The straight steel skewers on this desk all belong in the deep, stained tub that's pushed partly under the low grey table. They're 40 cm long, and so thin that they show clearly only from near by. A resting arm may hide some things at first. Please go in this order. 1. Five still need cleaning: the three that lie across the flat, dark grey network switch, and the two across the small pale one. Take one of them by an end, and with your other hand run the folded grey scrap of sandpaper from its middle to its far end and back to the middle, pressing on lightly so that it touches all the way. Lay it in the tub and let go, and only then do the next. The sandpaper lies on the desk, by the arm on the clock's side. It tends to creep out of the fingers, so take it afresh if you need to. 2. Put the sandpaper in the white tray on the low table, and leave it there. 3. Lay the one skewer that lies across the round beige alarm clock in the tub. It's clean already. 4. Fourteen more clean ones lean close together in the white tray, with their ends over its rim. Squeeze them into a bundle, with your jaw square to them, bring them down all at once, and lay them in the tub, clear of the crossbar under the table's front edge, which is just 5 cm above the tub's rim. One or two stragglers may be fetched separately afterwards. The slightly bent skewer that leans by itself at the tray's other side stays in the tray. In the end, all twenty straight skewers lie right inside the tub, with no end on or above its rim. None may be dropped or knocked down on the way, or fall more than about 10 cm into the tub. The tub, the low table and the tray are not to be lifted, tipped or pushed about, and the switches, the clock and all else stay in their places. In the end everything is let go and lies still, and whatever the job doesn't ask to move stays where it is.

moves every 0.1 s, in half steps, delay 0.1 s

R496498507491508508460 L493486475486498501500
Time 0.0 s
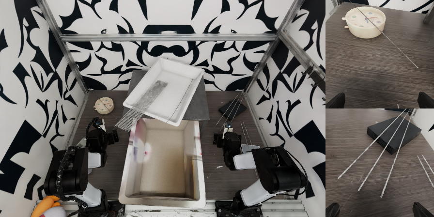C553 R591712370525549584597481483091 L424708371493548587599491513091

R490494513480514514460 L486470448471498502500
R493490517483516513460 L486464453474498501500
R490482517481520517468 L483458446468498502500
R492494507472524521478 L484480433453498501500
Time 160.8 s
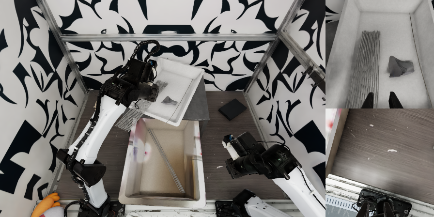C553 R570672309492596525595499532020 L489632377528569567593498463022

L404480490501474503500
L415478487502478501500
L417480484502478501500
L414488485499476502500
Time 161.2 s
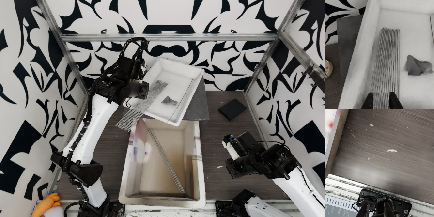C553 R570672309492596525595499532020 L477630378520570568597498474022

L404494486496474502500
L419494488496478502500
L421502484494478503500
L421508484494476503500
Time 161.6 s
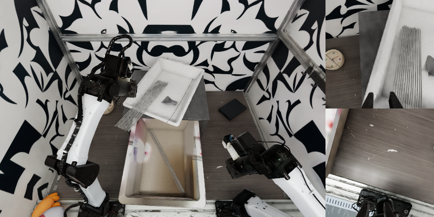C553 R570672309492596525595499532020 L464631378511573567599497486022

L410510484492472502500
L426506485495476501500
L427514486492476502500
L429526487488476500500
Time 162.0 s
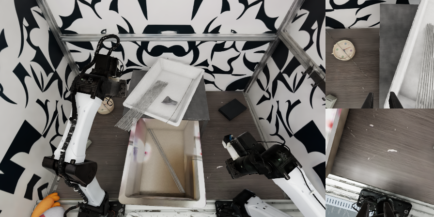C553 R570672309492596525595499532020 L453634379503576565600497499022

L421538489484472500500
L440528488488478500500
L448538490486480501500
L449556496481478501500
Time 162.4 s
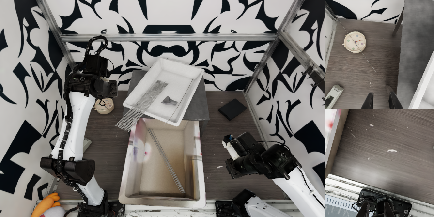C553 R570672309492596525595499532020 L442637379496580560599496511022

L438570499478474499500
L432582505473472498500
L438586508472472496500
L448584507474472497500
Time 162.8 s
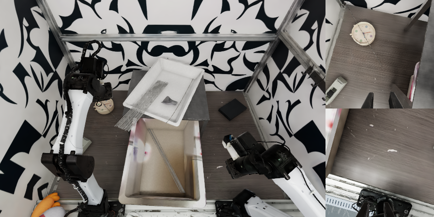C553 R570672309492596525595499532020 L433647380490586551597496525022

L458588508475472495500
L465590512475472495500
L466594515475472495500
L474570508481478496500
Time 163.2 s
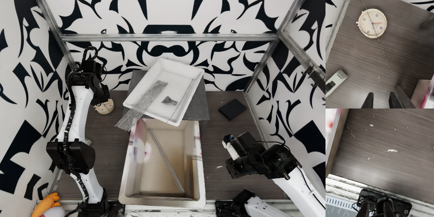C553 R570672309492596525595499532020 L427660384488591539592496538022

L482566511483478497500
L493566517486478496500
L495580525484476495500
L495566520488480497500
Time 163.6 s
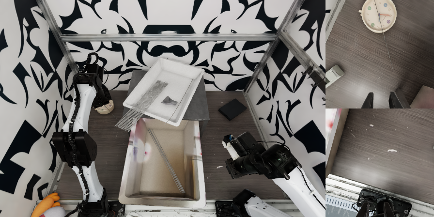C553 R570672309492596525595499532020 L426671387488595528588497548022

L502562524492480498500
L510556527497480498500
L515564530495478497500
L515558525494482499500
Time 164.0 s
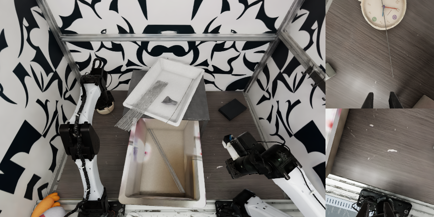C553 R570672309492596525595499532020 L426682391488597522582497557022

L518554520494484499500
L517542515497486501500
L516532512497488501500
L513530510496490502500
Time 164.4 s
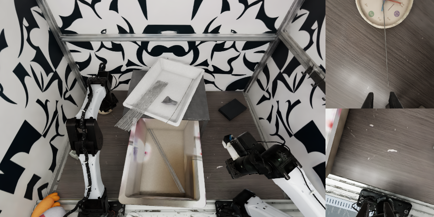C553 R570672309492596525595499532020 L428690394488598519578497563022

L512530507496492502500
L510528503496494502500
L509522501495494504500
L508522498495496504500
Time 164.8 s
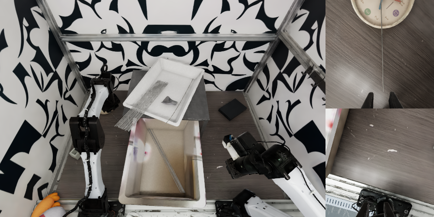C553 R570672309492596525595499532020 L429693395489598517575497566022

L508524498494496503500
L508524498495496504500
L506518497495496504500
L505512496495498504500
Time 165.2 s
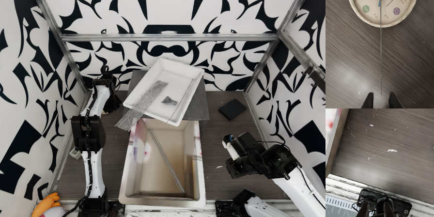C553 R570672309492596525595499532020 L430696396489598516574497568022

L504510493495500504500
L501506494495500504500
L502506492495500504500
L502506492495500504500
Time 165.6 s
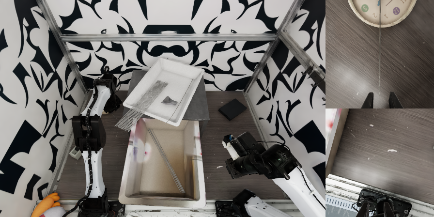C553 R570672309492596525595499532020 L431697397489598516573497568022

L501506491495500504500
L501506491495500504500
L499504490
L498504492
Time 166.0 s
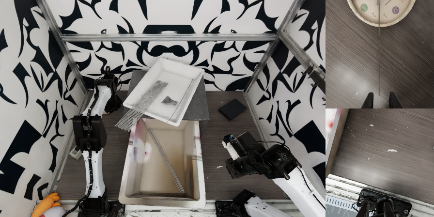C553 R570672309492596525595499532020 L431697396487598516573499568022

L497504494
L499504495
L499504497
L499504497
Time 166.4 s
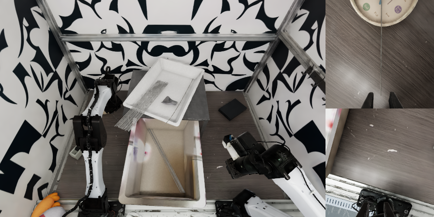C553 R570672309492596525595499532020 L431697396487598514573500568022

L499504497
L499504497
L499504497
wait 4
L484518519
L470536536
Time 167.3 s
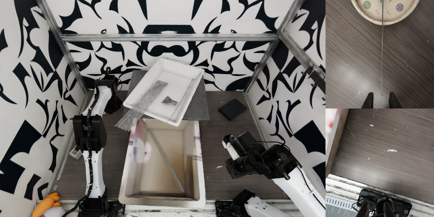C553 R570672309492596525595499532020 L431698395487598514573501568022

L470538540
L462536550504504500500
L461524551507504500500
L464514558512506500500
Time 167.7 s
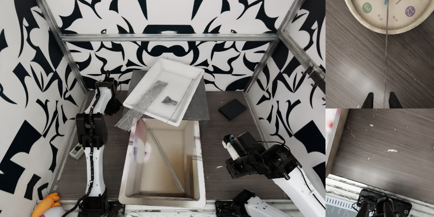C553 R570672309492596525595499532020 L426707400486599510573504569022

L477508544510506499500
L484510532508506498500
L488508528508504498500
L489508531508504498500
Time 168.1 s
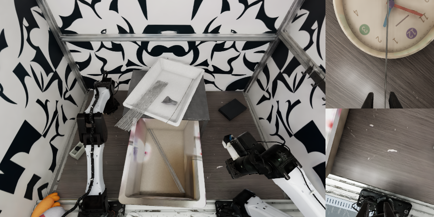C553 R570672309492596525595499532020 L423711403486598511573503568022

L489508531508504498500
L491508527508504498500
L494506522508504498500
L497506521508504498500
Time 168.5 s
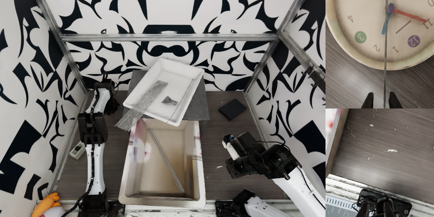C553 R570672309492596525595499532020 L422714405485598511573503568022

L497510517508502498500
L497514512506502497500
L497510510
L497498512506502497500
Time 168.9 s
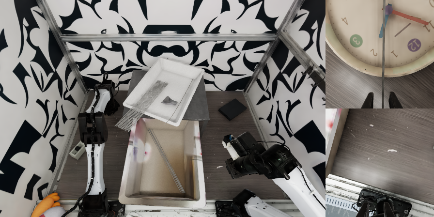C553 R570672309492596525595499532020 L422717405485598511574503568022

L498492515506502497500
L497492512506502497500
L497492512505502496500
L497492512505502496500
L498492511
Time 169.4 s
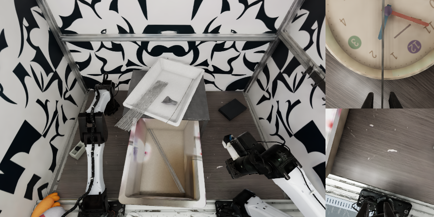C553 R570672309492596525595499532020 L421717406486598512574502568022

L499492509
L502496508
L503496506
L502498504
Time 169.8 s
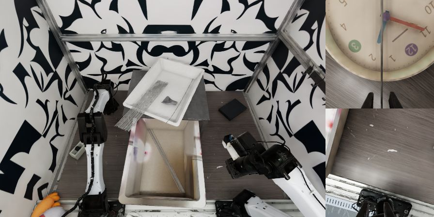C553 R570672309492596525595499532020 L421716407487598514574500567022

hold
hold
hold
L500502500499500502479
L500502500499500502479
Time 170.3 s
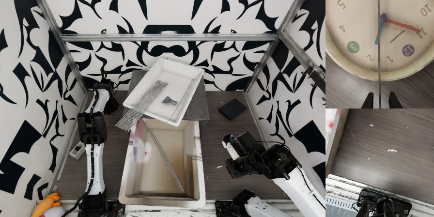C553 R570672309492596525595499532020 L421716407487598514574500567007

L500502500499500502494
hold
hold
hold
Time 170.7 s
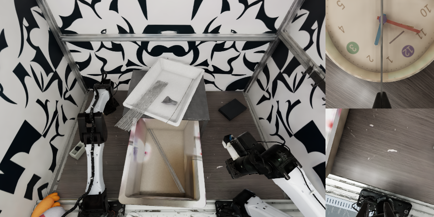C553 R570672309492596525595499532020 L421716407487598515574500567002

L499462490502500504499
L501424482506500506499
L502384469508504509499
L501346459512508512499
L503360467513508510499
L501354459516514512499
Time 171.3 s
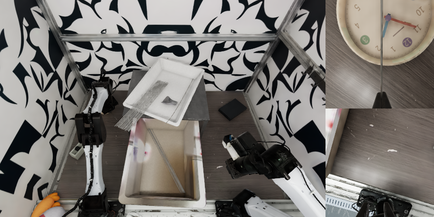C553 R570672309492596525595499532020 L421702404485597518575499566002

L499362442514518513499
L498358420510524515499
L498342416516528516499
L497340406519530518499
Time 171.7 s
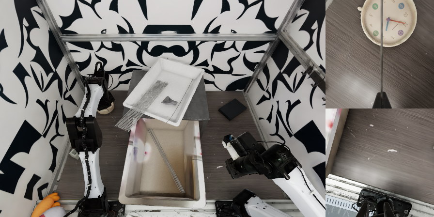C553 R570672309492596525595499532020 L421685396483595525581500558002

L498350397518530520499
L495366389516532521499
L496380384515532522499
L498412400512526519499
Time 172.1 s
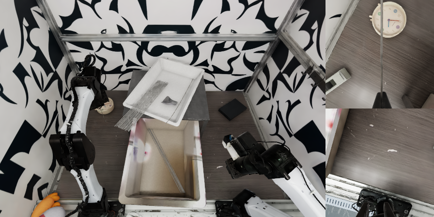C553 R570672309492596525595499532020 L421664380480591536589501545002

L498438420509520517499
L498460443508516514499
L499476458505512512499
L501480463506510510499
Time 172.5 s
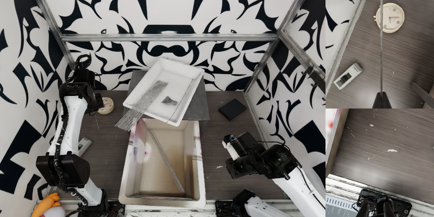C553 R570672309492596525595499532020 L421658370479589540593505537002

L499474469509508508499
L501470470509506508499
L501468475512506507499
L502470476510506506499
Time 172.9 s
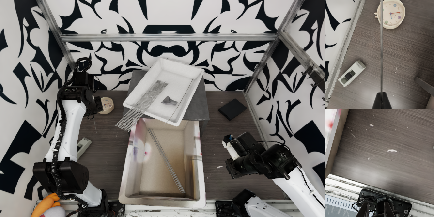C553 R570672309492596525595499532020 L420656367478588541594507534002

L502474476510506506499
L502474480510504506499
L502480485509504505499
L502480489509502505499
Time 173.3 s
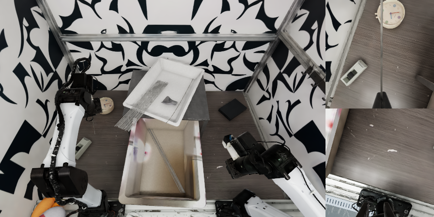C553 R570672309492596525595499532020 L421655365478588542594508533002

L501482491508502502499
L501484491508502502499
L501484491508502502499
L501484494508500502499
